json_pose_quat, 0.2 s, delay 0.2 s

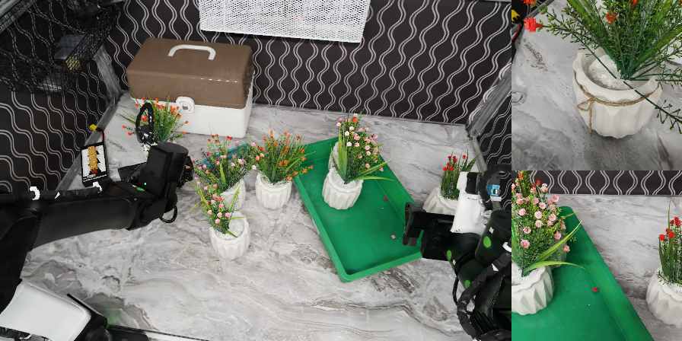R 257 -294 232, 91 1 -42, 1 -100 0, 100. L 377 284 117, 77 44 -46, 49 -87 -2, 99. Camera -75 -21 720, 61 9 -79, 14 -99 0
{"right": {"position": [0.257, -0.294, 0.232], "rotation": [0.002, -0.843, -0.006, -0.538], "gripper": 0.100}, "left": {"position": [0.377, 0.284, 0.117], "rotation": [0.141, -0.828, -0.210, -0.500], "gripper": 0.099}}

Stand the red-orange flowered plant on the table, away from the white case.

{"right": {"position": [0.246, -0.240, 0.209], "rotation": [0.067, -0.837, -0.101, -0.533]}, "left": {"position": [0.430, 0.300, 0.106], "rotation": [0.113, -0.855, -0.197, -0.465], "gripper": 0.100}}
